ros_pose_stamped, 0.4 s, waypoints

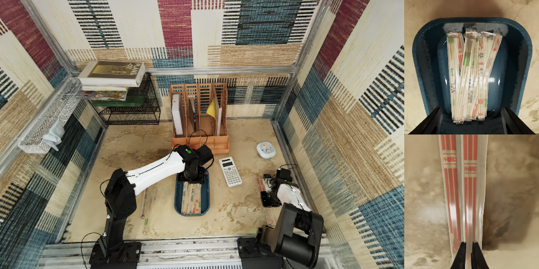R 184 -377 15, 13 0 -99, 0 -100 0, 9. L 262 -15 115, 10 1 -100, -2 -100 -1, 69. Camera -112 -59 915, 63 -1 -77, -3 -100 -1
right_pose: {position: {x: 0.1842, y: -0.3765, z: 0.0148}, orientation: {x: 0.998, y: 0.002, z: 0.066, w: 0.002}}
right_gripper: {position: 0.0086}
left_pose: {position: {x: 0.2622, y: -0.0147, z: 0.1150}, orientation: {x: -0.999, y: 0.013, z: -0.048, w: 0.003}}
left_gripper: {position: 0.0690}

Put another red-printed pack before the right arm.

right_pose: {position: {x: 0.1899, y: -0.3759, z: 0.0169}, orientation: {x: 0.997, y: 0.007, z: 0.079, w: -0.002}}
right_gripper: {position: 0.0000}
left_pose: {position: {x: 0.2622, y: -0.0147, z: 0.1150}, orientation: {x: -0.999, y: 0.012, z: -0.048, w: 0.003}}
left_gripper: {position: 0.0702}
